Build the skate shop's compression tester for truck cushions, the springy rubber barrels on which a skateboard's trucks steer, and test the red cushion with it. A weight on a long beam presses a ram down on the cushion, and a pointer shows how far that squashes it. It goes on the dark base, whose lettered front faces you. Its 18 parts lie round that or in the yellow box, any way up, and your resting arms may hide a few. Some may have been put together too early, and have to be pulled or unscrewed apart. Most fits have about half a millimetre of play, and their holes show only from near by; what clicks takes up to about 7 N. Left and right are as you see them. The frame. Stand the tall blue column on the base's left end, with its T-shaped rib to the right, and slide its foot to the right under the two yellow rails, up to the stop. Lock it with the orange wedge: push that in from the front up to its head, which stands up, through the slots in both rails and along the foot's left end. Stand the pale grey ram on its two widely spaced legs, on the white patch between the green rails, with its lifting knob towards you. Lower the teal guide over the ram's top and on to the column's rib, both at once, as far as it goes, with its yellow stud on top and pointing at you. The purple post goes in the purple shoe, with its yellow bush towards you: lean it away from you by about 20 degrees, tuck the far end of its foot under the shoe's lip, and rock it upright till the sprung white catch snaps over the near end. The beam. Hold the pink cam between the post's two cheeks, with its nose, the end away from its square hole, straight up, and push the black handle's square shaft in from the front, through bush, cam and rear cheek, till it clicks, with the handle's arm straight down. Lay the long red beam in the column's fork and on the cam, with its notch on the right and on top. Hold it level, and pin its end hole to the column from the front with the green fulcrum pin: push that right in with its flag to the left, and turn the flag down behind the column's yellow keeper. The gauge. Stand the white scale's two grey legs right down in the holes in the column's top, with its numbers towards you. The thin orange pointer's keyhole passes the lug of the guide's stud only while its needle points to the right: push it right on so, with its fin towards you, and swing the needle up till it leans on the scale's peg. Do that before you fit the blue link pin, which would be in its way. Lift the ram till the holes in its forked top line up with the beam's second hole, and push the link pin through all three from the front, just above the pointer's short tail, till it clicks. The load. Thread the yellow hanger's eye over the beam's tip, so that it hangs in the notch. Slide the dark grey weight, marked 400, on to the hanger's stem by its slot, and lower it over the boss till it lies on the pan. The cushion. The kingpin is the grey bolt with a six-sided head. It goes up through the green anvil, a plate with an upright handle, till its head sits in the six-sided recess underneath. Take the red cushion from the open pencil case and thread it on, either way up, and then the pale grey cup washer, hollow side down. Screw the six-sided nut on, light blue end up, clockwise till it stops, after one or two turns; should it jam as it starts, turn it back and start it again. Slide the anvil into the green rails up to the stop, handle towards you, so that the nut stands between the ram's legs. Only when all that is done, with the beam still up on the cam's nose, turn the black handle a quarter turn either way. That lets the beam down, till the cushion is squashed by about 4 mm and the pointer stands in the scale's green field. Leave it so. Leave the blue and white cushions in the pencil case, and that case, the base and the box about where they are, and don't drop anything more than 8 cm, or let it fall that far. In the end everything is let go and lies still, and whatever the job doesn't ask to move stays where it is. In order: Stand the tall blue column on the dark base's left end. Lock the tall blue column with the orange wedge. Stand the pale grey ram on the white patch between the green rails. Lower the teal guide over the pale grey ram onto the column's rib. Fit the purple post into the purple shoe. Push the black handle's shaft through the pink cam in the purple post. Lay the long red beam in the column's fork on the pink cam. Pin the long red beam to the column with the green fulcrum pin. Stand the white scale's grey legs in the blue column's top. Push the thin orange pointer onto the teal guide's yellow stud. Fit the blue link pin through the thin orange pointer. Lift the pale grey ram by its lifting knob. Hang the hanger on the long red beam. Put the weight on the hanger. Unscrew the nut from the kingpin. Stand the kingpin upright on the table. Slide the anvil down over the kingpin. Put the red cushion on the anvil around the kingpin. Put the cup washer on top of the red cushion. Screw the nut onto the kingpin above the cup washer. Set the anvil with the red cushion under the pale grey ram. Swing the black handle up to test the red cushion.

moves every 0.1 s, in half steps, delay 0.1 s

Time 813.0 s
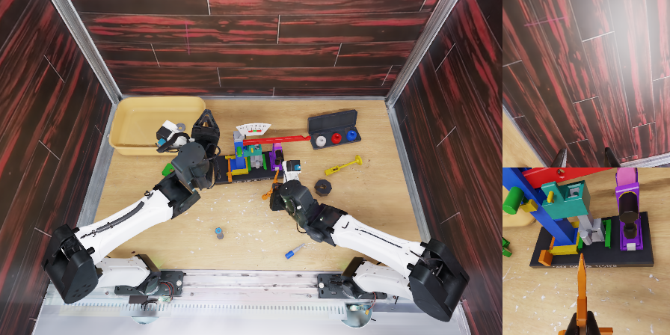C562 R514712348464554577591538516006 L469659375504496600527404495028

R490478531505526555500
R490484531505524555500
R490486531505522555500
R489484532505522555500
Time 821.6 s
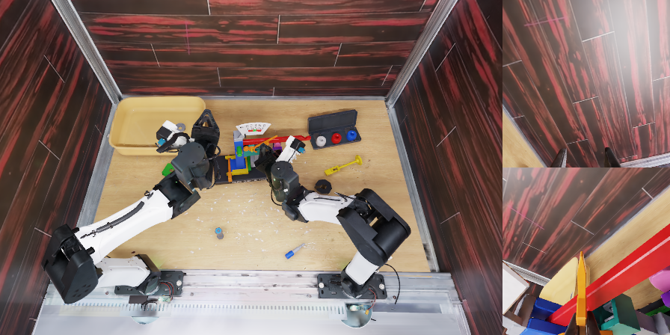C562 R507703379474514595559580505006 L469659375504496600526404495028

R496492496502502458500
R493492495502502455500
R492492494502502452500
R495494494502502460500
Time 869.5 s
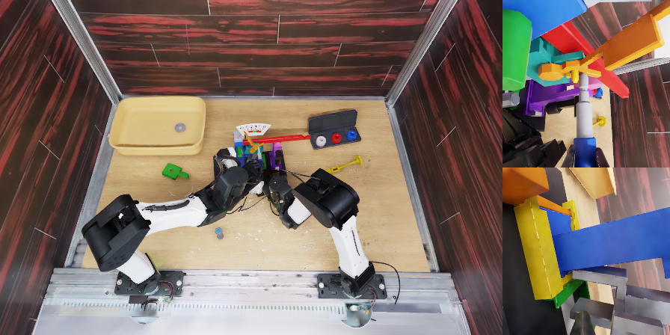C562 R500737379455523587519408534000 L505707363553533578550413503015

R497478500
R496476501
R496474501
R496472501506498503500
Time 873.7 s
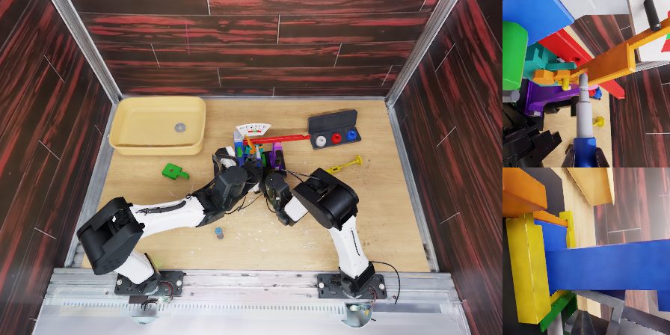C562 R496735381454521586509404528000 L504705362552534578550414504015

R503510503
R503510500
R503510500
R504508499
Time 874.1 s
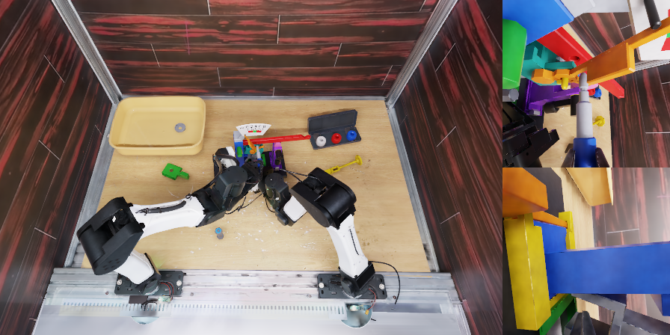C562 R496735382454519587508404526000 L504705362553534578550414503015

R503510497
R503510497
R503508497
R503508497
R501508499
R501508499
R501508499
R501508499
R501506499
R501506499
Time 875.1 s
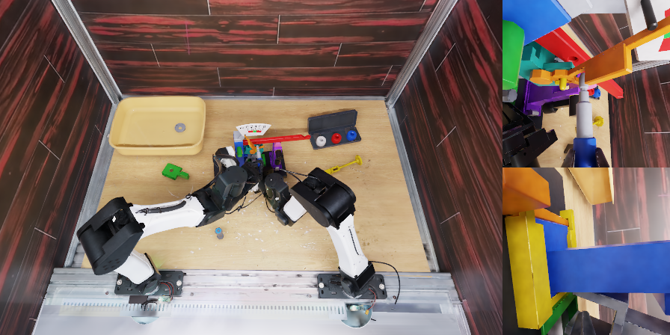C562 R496736382455520587508404526000 L504705362553533578550413503015

hold
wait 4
R501500499499500501500
R503498497497502506500
R504498496495502507500
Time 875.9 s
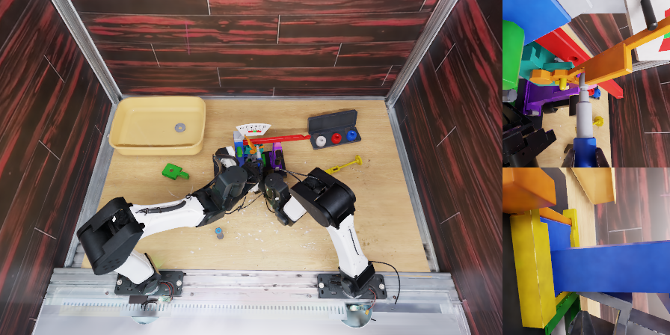C562 R496736381455521587508404527000 L504705362553533578550413503015

R506496497495504507500
R506492497497504508500
R506488497498504510500
R506486497498504510500
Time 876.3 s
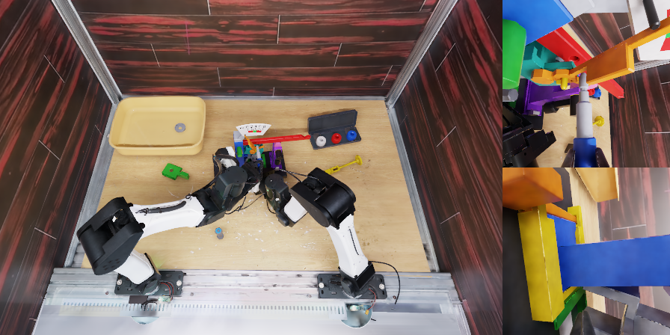C562 R497738381456522587510405530000 L504705362553533578550413503015

R504482499500504511500
R503478500501504510500
R501476501502504509500
R500476503504502507500
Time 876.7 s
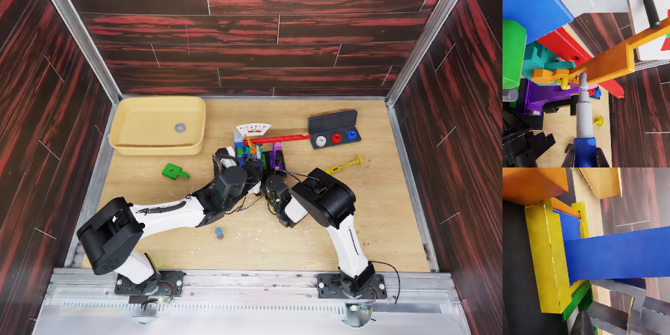C562 R498739380457524587512406532000 L504705362553533578550413503015

R499474501503502506500
R497474503503500506500
R497476503504500504500
R497478503
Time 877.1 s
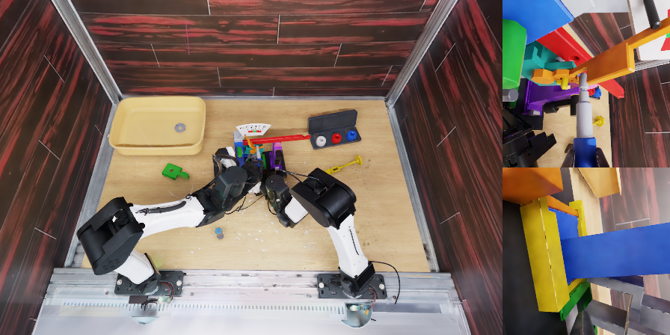C562 R498738380457523587514406532000 L504705362553533578550413503015

R499486501
R499492501
R500494500
hold
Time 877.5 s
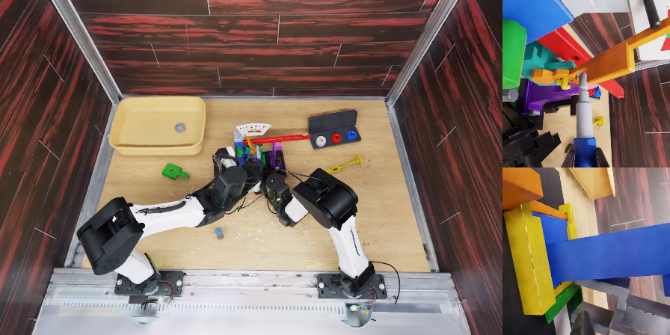C562 R498736381457522587515406531000 L504705362553533578550413503015

hold
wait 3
R501498499
R504498496
R507494496
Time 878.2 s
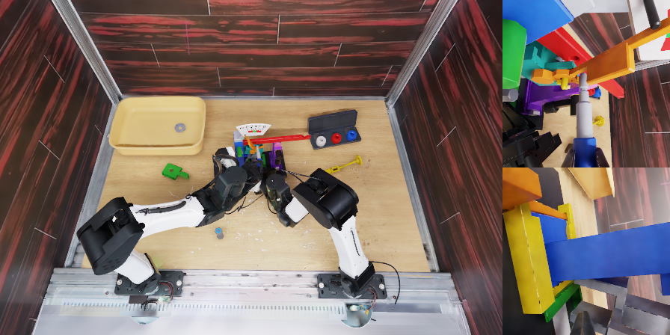C562 R498736380457522587515406531000 L504705362553533578550413503015

R509494495
R507494499 L506498500
R503496500 L511498500500502497490
L517496504
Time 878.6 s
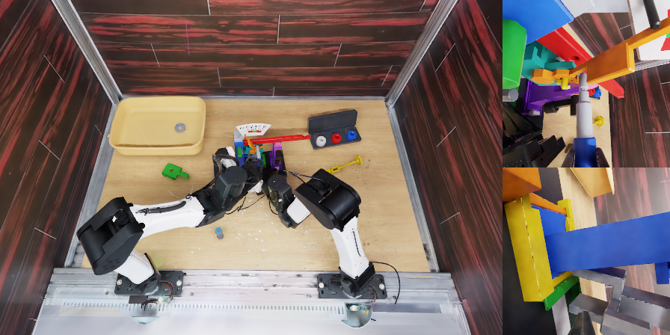C562 R500735380457522588515406531000 L504705362553533578550413503015

L522496504499502496490
L524496508
L525496512
L523498517
L519500521
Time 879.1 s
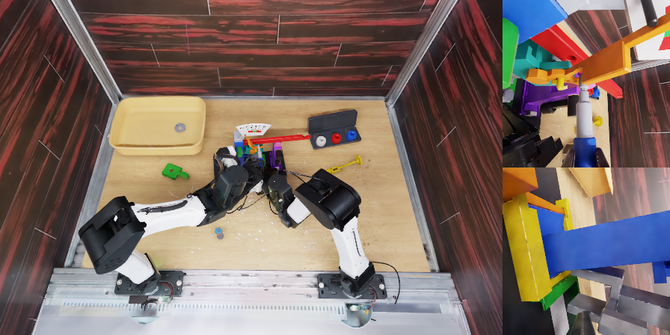C562 R500735380457521588515406530000 L505704363553533578549413503015

L515506516
L512510513
L509512513
L508518512
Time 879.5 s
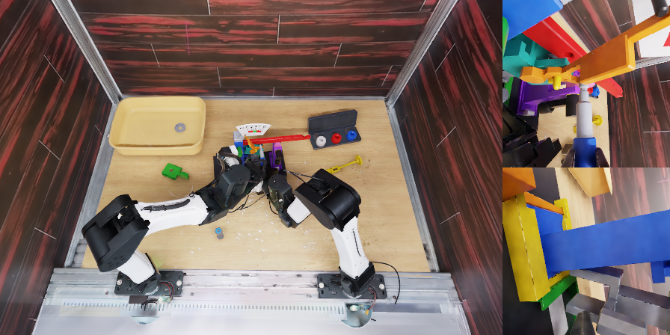C562 R500735380457521588515406530000 L507705363554533577549413503015

L507518510
L504518510
L502516509
L501518507
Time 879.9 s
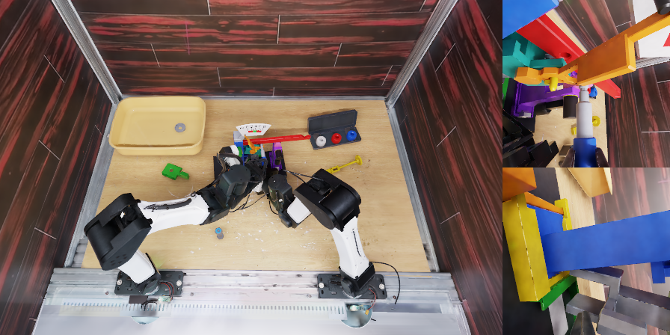C562 R500735380457521588515406530000 L507705364555531578548412502015

L501518507
L501518507
L501518504
L501510501
